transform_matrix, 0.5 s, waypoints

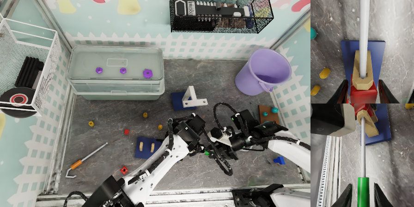R 188 -106 88, -24 73 -64, 88 -11 -47, 32. L 208 66 88, 0 -1 -100, -99 13 0, 44. Camera 127 179 750, 40 -8 -91, -4 -100 7
right matrix: 0.414 0.877 -0.244 0.188 0.672 -0.113 0.732 -0.106 0.614 -0.467 -0.636 0.088; gripper: 0.032
left matrix: -0.127 -0.992 0.002 0.208 -0.992 0.127 -0.011 0.066 0.010 -0.003 -1.000 0.088; gripper: 0.044

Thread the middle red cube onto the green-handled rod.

right matrix: 0.307 0.945 -0.116 0.187 0.640 -0.114 0.760 -0.139 0.705 -0.308 -0.639 0.099; gripper: 0.033
left matrix: 0.019 -0.999 -0.031 0.208 -1.000 -0.019 -0.003 0.069 0.002 0.031 -1.000 0.145
